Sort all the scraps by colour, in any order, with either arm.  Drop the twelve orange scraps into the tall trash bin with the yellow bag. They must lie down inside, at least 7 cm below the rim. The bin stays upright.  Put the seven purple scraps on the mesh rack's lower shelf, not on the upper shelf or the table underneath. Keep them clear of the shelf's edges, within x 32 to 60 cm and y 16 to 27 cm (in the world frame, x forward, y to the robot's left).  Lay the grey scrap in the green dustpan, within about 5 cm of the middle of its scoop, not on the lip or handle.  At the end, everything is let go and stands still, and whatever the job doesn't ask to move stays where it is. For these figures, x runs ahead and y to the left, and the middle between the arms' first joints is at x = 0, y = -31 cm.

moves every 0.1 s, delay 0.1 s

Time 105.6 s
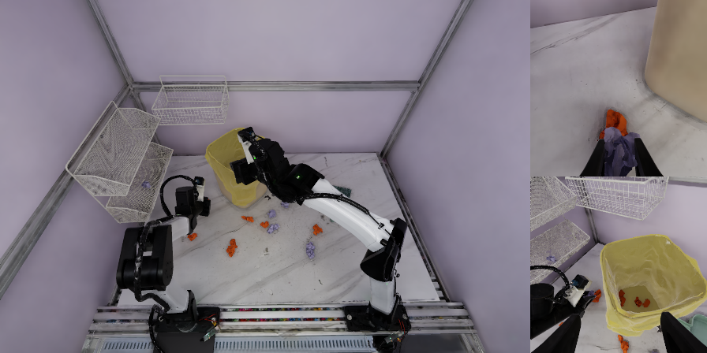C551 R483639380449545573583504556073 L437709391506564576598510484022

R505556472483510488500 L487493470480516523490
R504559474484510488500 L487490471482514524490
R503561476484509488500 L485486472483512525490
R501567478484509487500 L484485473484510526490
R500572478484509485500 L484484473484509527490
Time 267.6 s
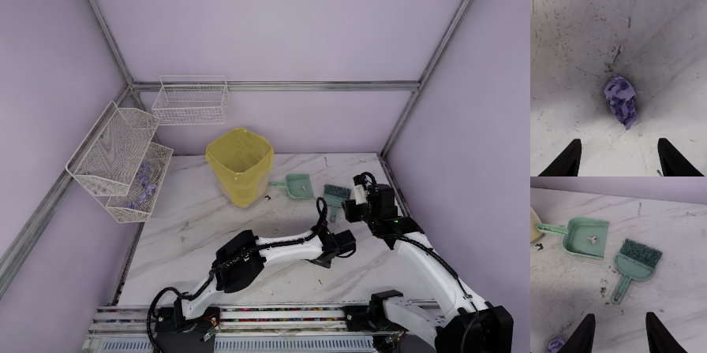C551 R577681370487566573598499519046 L544716334500594533596510473066

L507497521522484486500
L507497524516489488500
L507497524511493490500
L504502520508495493500
L499505518505496496500
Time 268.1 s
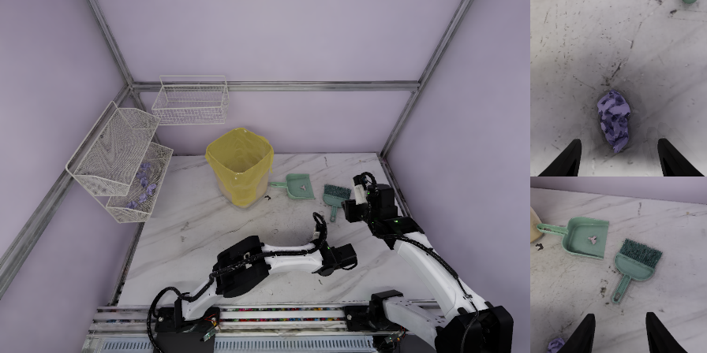C551 R577681370487566573598499519046 L547720337504586551599504486066

L497507516504497498500
L496509515504497500500
L495511514503498501500
L494512513503498501500
L494510514503498501500
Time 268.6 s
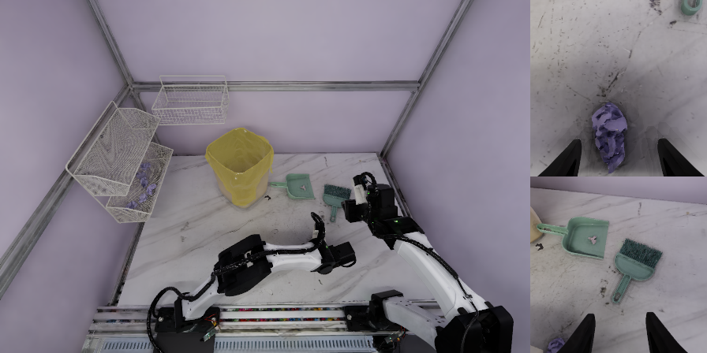C551 R577681370487566573598499519046 L548722340506585553599501488066

L494508513503499501500
L494507511
L494505509
L494504508
L493504507
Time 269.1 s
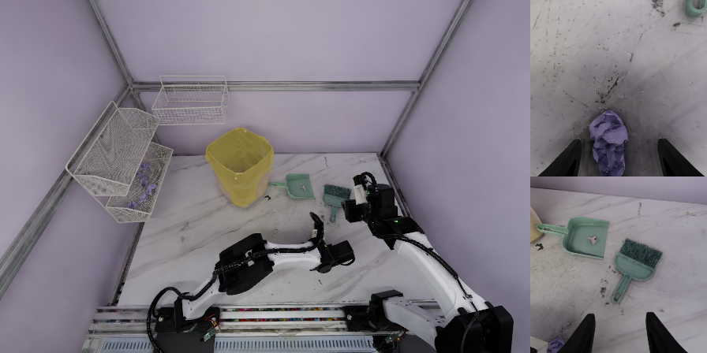C551 R577681370487566573598499519046 L548723342506584553599500488066

L493504508502499502500
L494503507
L496501505
L498500502
hold
